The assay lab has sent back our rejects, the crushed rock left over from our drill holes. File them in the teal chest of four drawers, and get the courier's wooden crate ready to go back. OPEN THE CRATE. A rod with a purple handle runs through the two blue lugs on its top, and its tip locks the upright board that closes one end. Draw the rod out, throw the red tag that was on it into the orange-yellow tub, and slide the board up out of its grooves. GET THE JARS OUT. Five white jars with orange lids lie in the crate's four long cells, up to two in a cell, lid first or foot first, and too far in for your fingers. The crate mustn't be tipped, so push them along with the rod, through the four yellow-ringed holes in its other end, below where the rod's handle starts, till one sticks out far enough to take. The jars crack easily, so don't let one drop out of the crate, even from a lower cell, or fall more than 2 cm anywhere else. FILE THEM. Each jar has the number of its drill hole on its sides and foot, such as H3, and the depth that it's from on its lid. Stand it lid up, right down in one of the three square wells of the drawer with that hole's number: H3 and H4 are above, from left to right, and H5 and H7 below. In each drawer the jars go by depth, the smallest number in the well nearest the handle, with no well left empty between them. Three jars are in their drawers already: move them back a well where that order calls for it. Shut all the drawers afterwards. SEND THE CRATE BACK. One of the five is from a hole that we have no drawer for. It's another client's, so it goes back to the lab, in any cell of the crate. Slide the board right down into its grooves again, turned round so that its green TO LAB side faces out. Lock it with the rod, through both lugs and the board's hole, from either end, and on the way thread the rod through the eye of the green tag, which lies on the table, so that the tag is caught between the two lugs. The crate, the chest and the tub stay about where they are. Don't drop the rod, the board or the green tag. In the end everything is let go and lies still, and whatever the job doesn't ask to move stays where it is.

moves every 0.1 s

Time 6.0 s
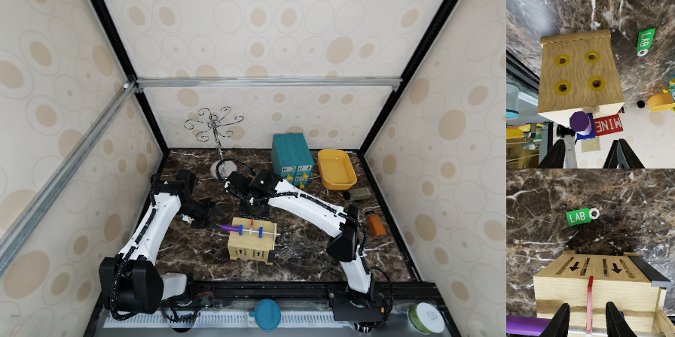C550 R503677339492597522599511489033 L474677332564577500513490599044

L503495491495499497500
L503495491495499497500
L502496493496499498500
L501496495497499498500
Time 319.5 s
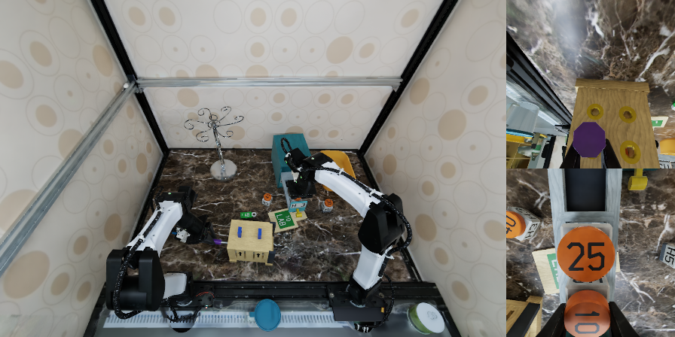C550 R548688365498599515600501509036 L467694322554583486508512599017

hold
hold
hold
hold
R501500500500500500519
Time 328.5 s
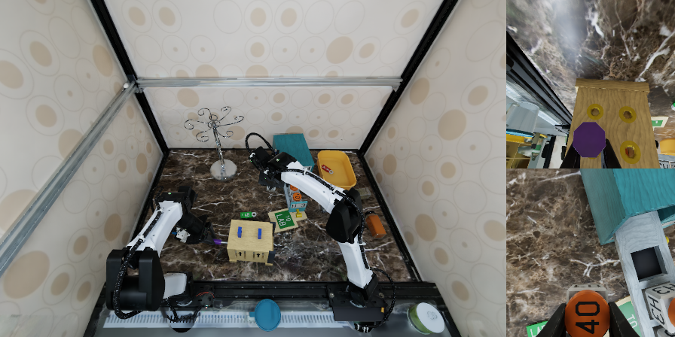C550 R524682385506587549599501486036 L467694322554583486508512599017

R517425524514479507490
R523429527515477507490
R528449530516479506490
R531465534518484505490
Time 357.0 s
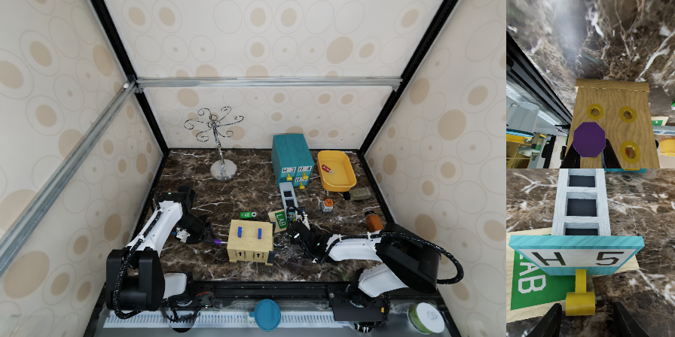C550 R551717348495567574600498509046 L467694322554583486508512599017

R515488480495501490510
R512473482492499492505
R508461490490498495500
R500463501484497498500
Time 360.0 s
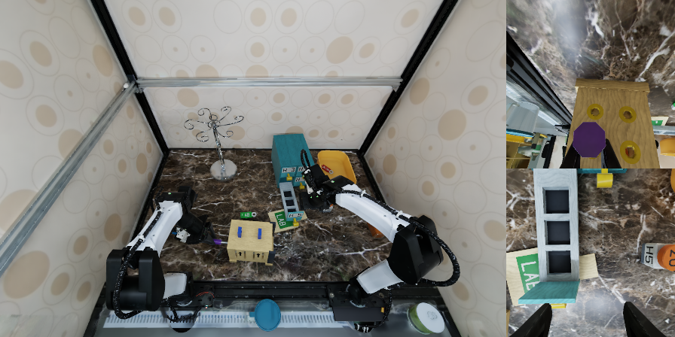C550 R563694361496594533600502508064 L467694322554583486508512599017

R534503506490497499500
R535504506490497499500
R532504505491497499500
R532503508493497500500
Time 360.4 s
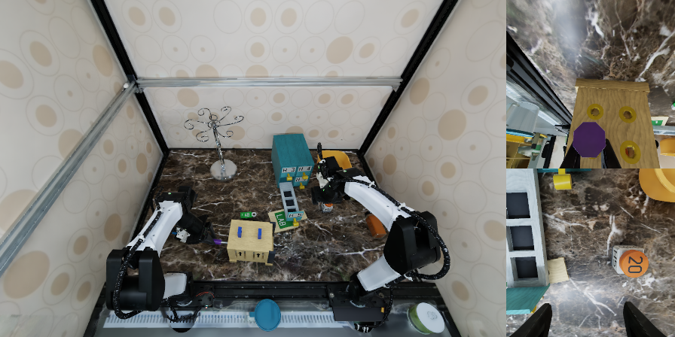C550 R575694365498597525600501505064 L467694322554583486508512599017

R529502509494497500500
R526501511495498500500
R520501509496498500500
R512507504497497500500
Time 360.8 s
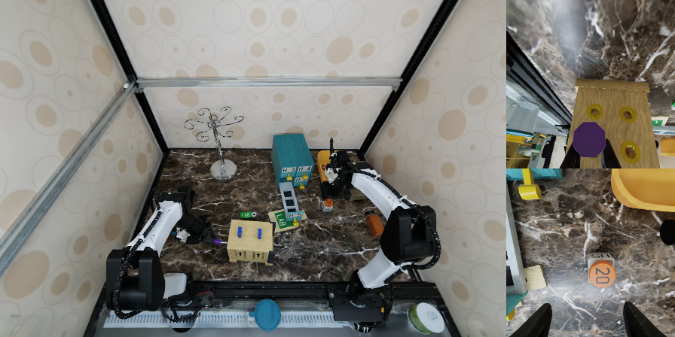C550 R585694370499598522600501504064 L467694322554583486508512599017

R507512500497498501500
R504514499497498501500
R503515500497499501500
R502516500
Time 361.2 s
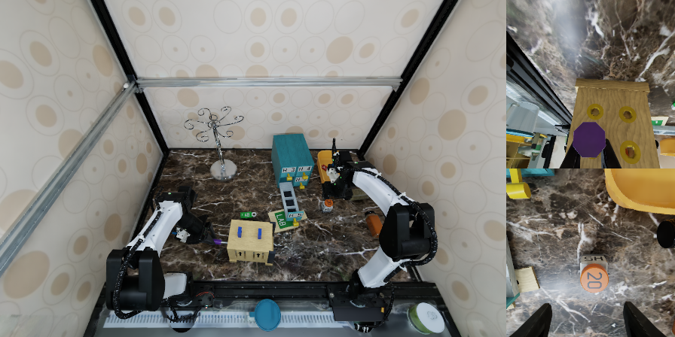C550 R587696371498598520600501505064 L467694322554583486508512599017

R502515499498500500500
R502515499
R502516498
R502515497497500500500
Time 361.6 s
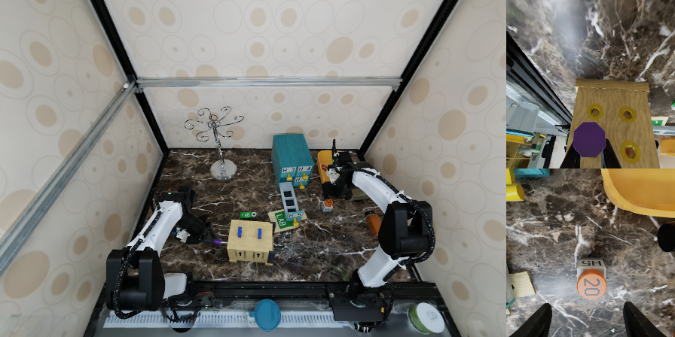C550 R588699372499598520600501505064 L467694322554583486508512599017

R502513496
R500510496
R500508496
R499507496
R499507496
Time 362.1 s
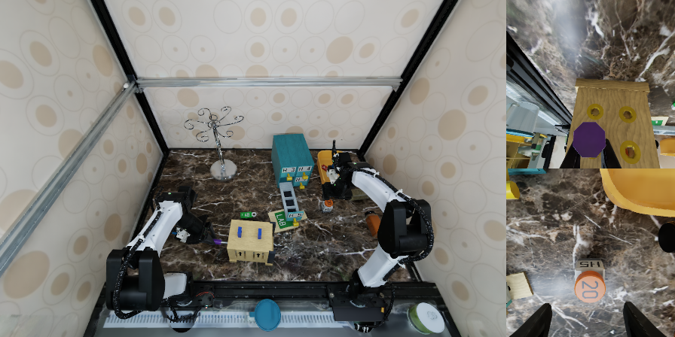C550 R588700372499598519600500505064 L467694322554583486508512599017

R499507496
R499506497
R499503499
hold
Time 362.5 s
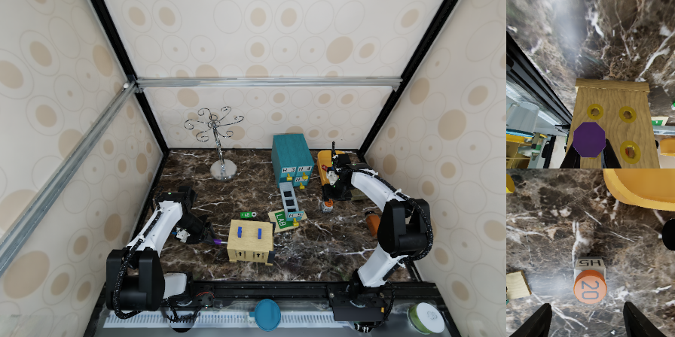C550 R588701371499598518600500505064 L467694322554583486508512599017

hold
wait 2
R501508499
R502514499
R502517498
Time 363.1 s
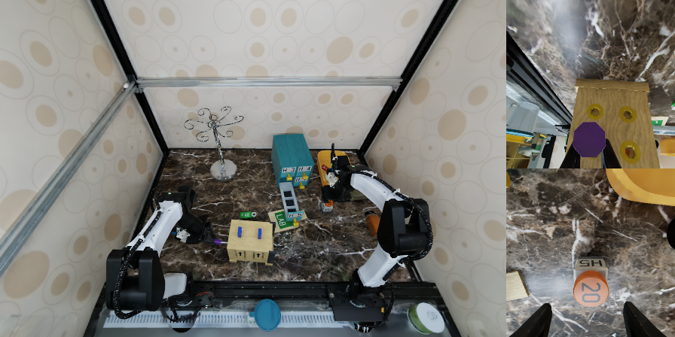C550 R588704370499599517600501505064 L467694322554583486508512599017

R502511501
R502508504
R502507505
R502509504
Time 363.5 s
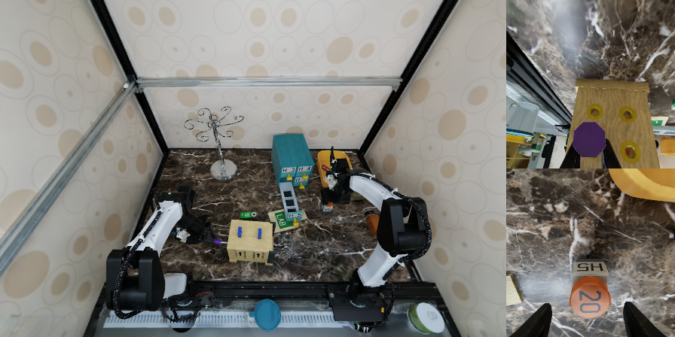C550 R589707370498599517600501505064 L467694322554583486508512599017

R502508503
R502507504
R501507504
R501508503
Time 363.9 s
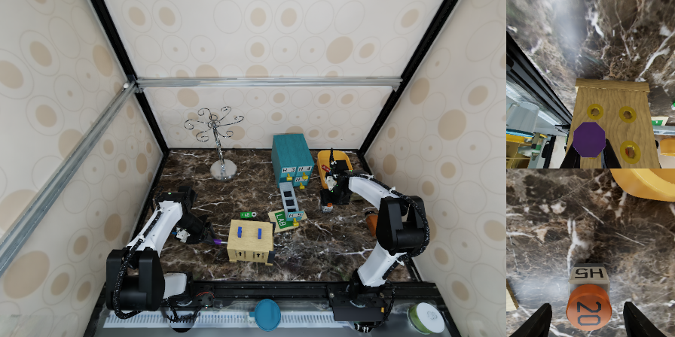C550 R589710371498599517600501505064 L467694322554583486508512599017

R501506502
R501502502
R501500502
R501499502
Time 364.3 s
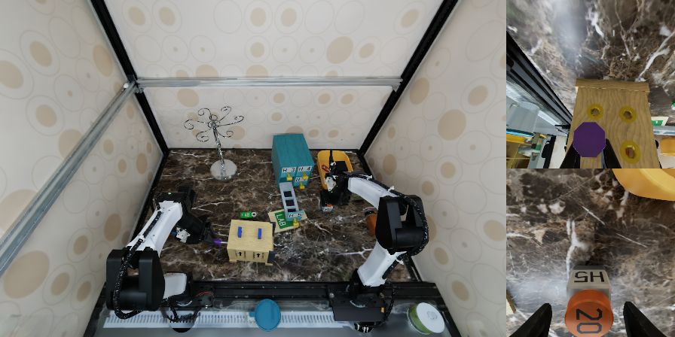C550 R589711371498598517600501505064 L467694322554583486508512599017

R501499501501500500492
R501499501500500500492
R501500501500500500484
R501499501500500500484
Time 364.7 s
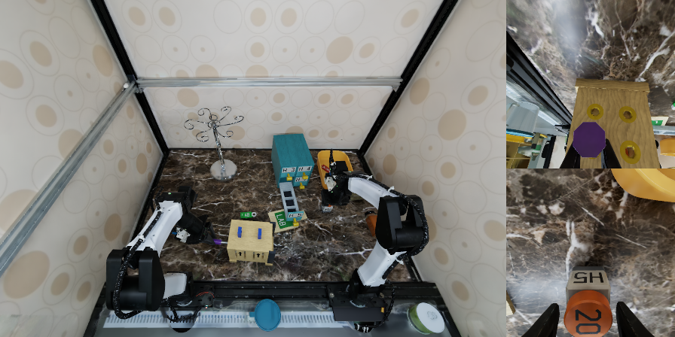C550 R589711371498598517600501505047 L467694322554583486508512599017

R500499501500500500484
R500500501500500500484
R500499501500500500484
R500499501500500500484
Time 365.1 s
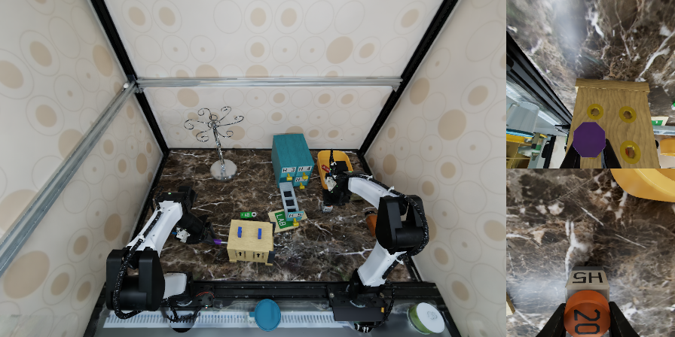C550 R589711371498598517600501505036 L467694322554583486508512599017

R500499501500500500492
R500500501500500500492
R500499501500500500492
hold
hold
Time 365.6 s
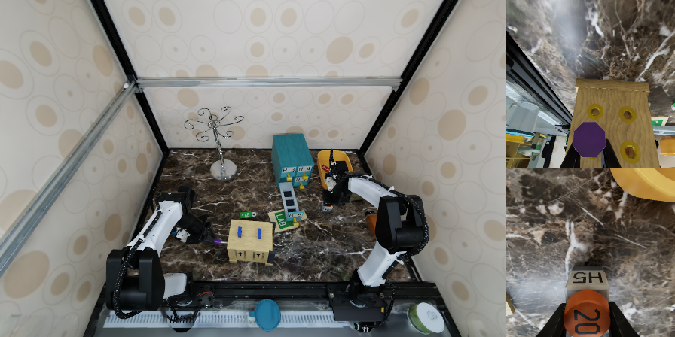C550 R589711371498598517600501505035 L467694322554583486508512599017

hold
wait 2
R496483493498501500490
R493466487496502499490
R478457490498502498490
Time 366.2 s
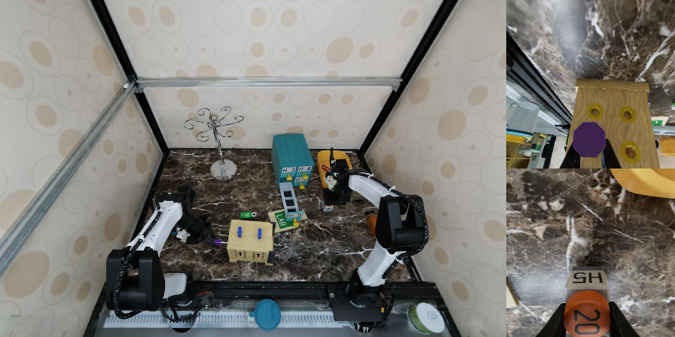C550 R588708371499599514600501504035 L467694322554583486508512599017

R464453494502502497490
R454462494504501497490
R455471494504503497490
R467479495503504497490
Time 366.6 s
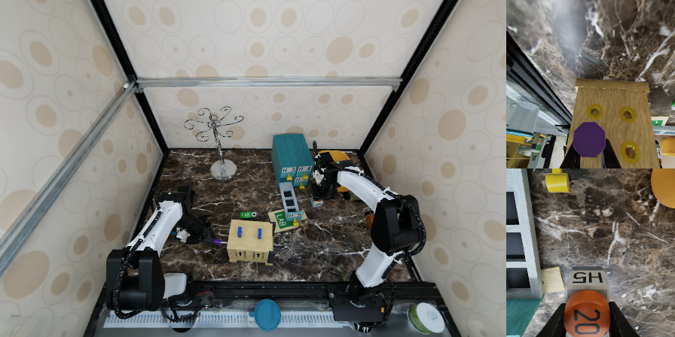C550 R573699370499599516600500509035 L467694322554583486508512599017

R469483496503505497490
R467487497503505497490
R466491496502504497490
R463492499503503499490
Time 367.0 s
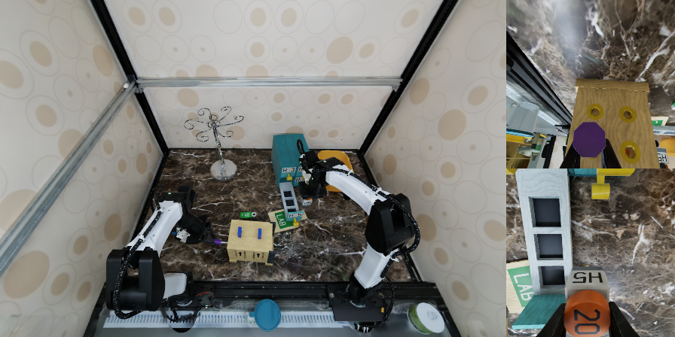C550 R560695370499598518600499509035 L467694322554583486508512599017

R463492503504503501490
R462491506506503502490
R470492505505503501490
R476495506511503506490
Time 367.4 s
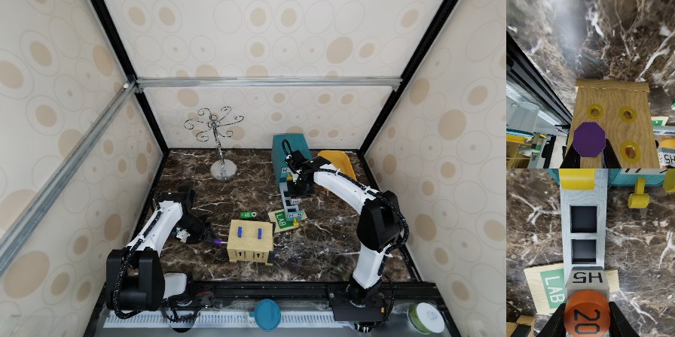C550 R548694370496598520599502510035 L467694322554583486508512599017

R480497508516503511490
R491504500515503510490
R497500495513502509490
R498494495511501509490
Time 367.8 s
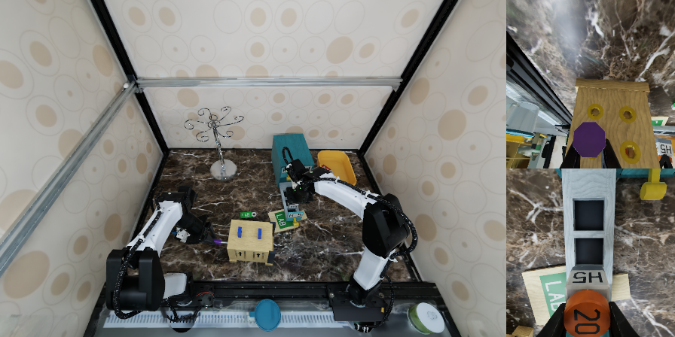C550 R548701367493597525599505509035 L467694322554583486508512599017

R496489500510501508490
R497490499508501507490
R498492499507501506490
R500494496506501505490
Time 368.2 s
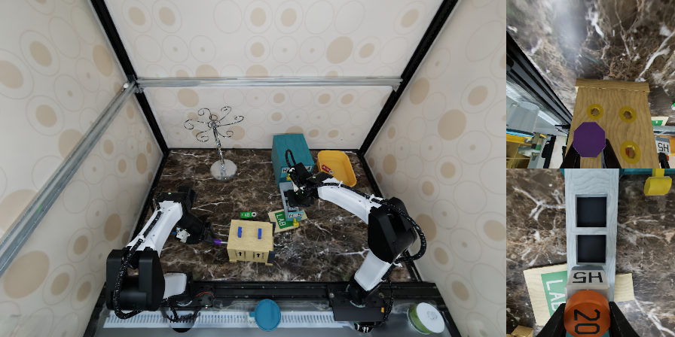C550 R548702366489596527599508510035 L467694322554583486508512599017

R500494496506501504490
R500493496506501504490
R500493497506501504490
R501493497506501504490
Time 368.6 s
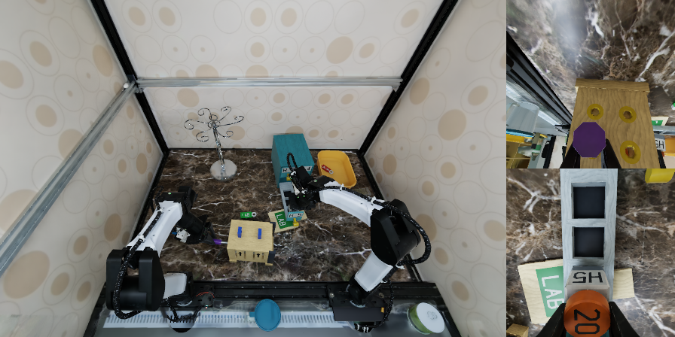C550 R549704364489595527599509510035 L467694322554583486508512599017

R500492498506501504490
R499490500506501504490
R497488501506501504490
R497488502506501504490
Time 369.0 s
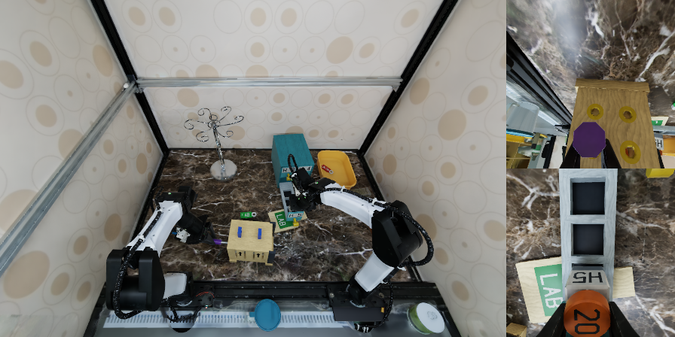C550 R549705363488595528599510510036 L467694322554583486508512599017

R498488502506501504490
R498489501505501503490
R498490501505501503490
R498493502503501502490
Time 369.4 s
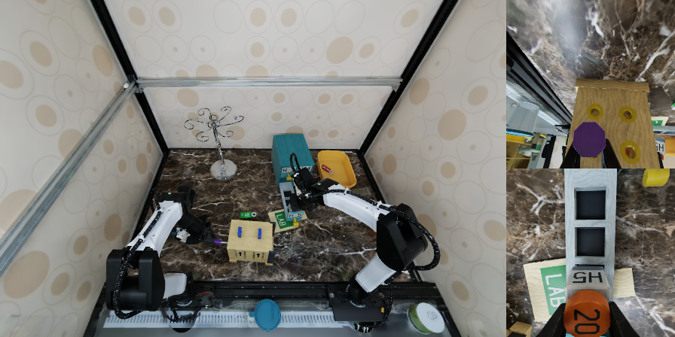C550 R549702363485594532599512510036 L467694322554583486508512599017

R500498502
hold
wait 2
R500504500
R500508500498500499490
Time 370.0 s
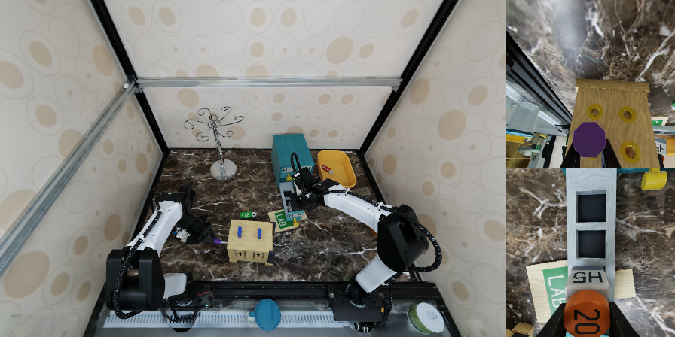C550 R549702364485593533599513509036 L467694322554583486508512599017

R500511499497500499490
R500513499496499499490
R500515499495499498490
R500516498495499498490
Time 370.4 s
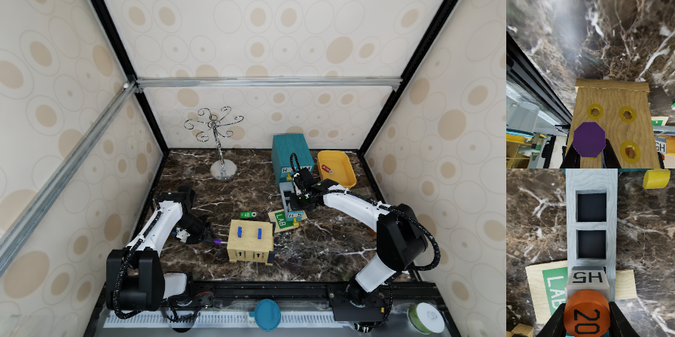C550 R549703364485594532599513509036 L467694322554583486508512599017

R499514498495499498490
R499510498497499499490
R499508498497499499490
R499507499497499499490
R499508499497499499490
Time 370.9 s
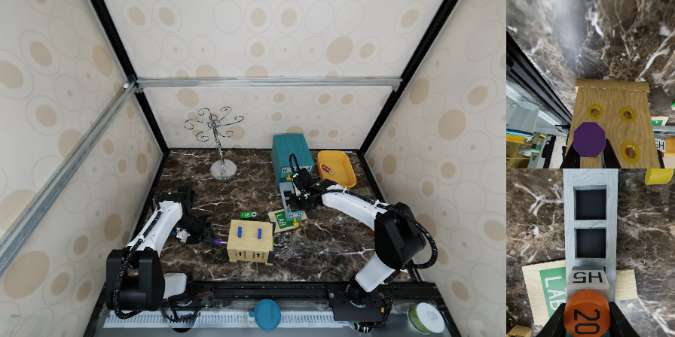C550 R549704364486594531599512509036 L467694322554583486508512599017

R499508498497499499490
R499506499
R499502499
hold
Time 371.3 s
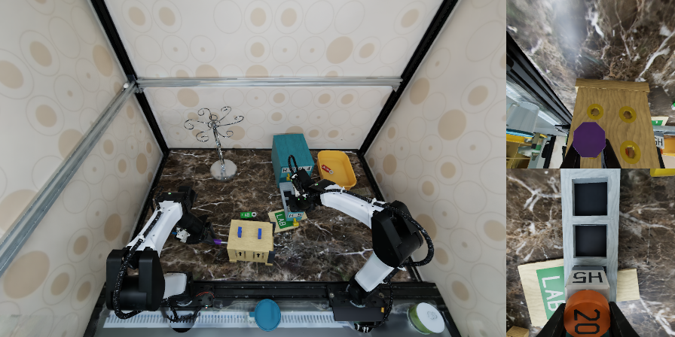C550 R549706363486595529599512509036 L467694322554583486508512599017

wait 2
R504498499501500500490
R508496498
R511497494
R515499491
R513499490
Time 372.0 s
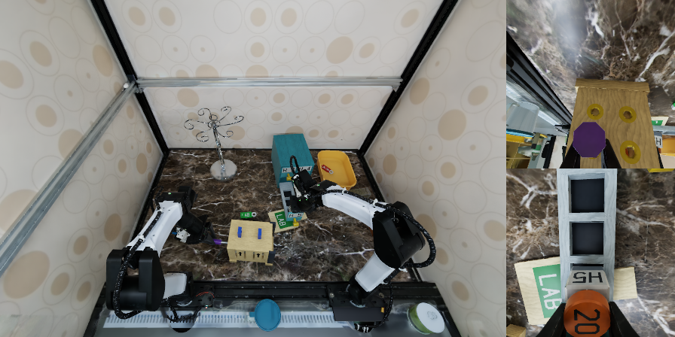C550 R550706362485595529599513510036 L467694322554583486508512599017

R510497493
R511501489496500495490
R512504485492500491490
R512505485488500486490
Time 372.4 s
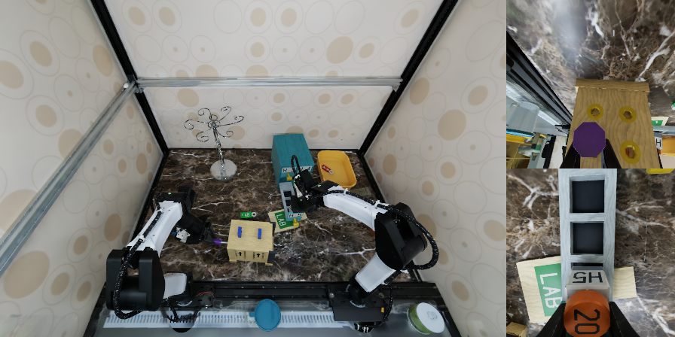C550 R550705362485595528599512510036 L467694322554583486508512599017

R511507485484499482490
R509510489486500484490
R507510491489500488490
R506509493492500491490
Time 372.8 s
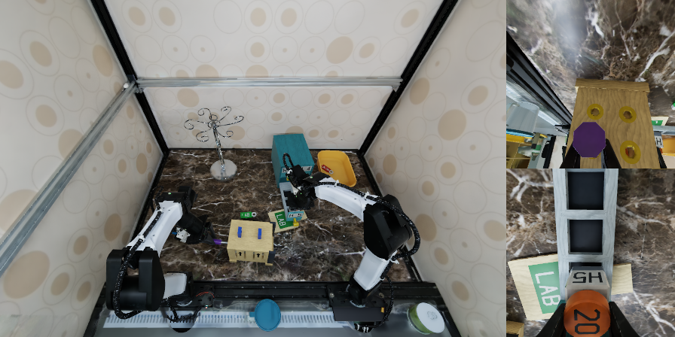C550 R549706363494598519599504510036 L467694322554583486508512599017

R505509495494501493490
R503509496495501494490
R503508497495501495490
R502507499496501496490
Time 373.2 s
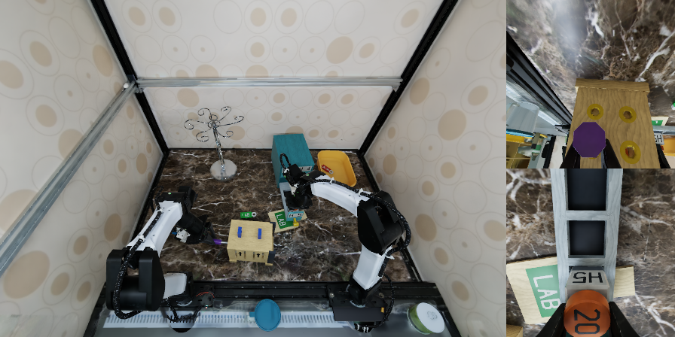C550 R549708364496599515599502510036 L467694322554583486508512599017

R500503500497501497490
R501502498498501497490
R502501498
R502501497
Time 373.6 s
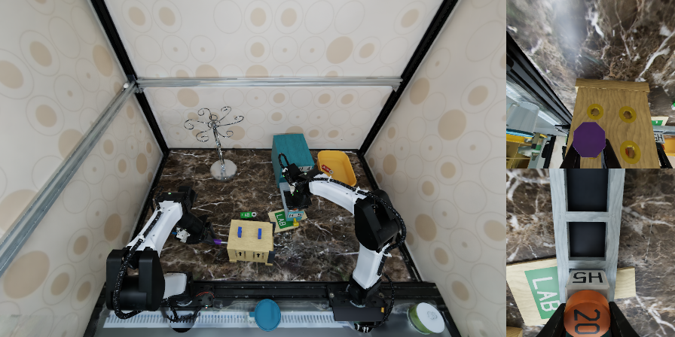C550 R548708364497599514600501510036 L467694322554583486508512599017

R503501496
R503501497
R502501497
R502501497
R502501498
R502500499
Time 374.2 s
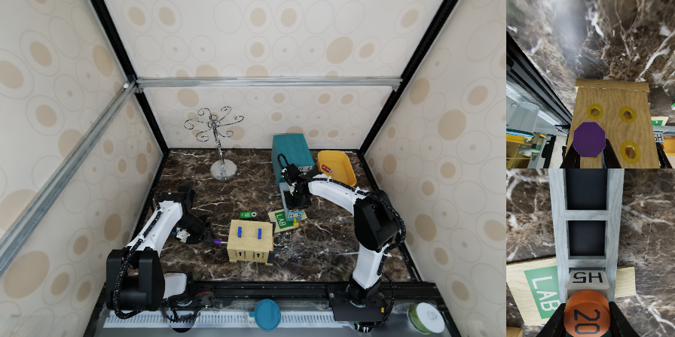C550 R548708364498599514600500509036 L467694322554583486508512599017

hold
hold
hold
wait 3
R501500499500500500520
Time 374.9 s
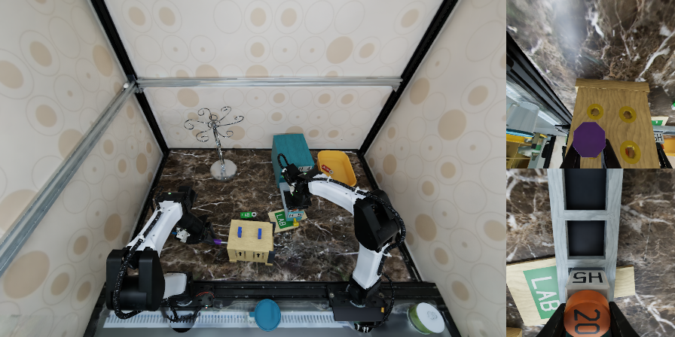C550 R549708364499599514600500509038 L467694322554583486508512599017

R501500499500500500520
R501500499500500500514
R499500500
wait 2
R503488495499500499500
R507476489497500498500
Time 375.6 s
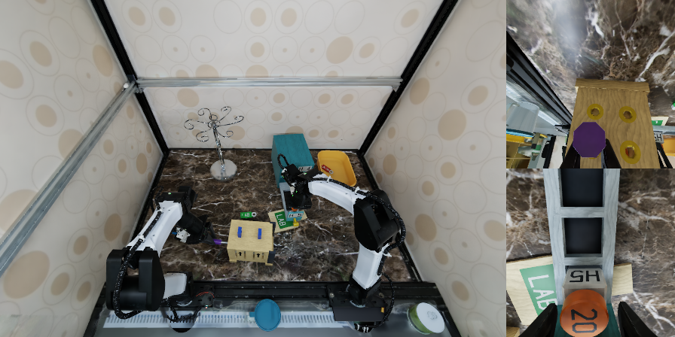C550 R549708363500599512600498509054 L467694322554583486508512599017

R502458496504501499492
R495444505512502501492
R489449507521503504491
R486462505525503505495
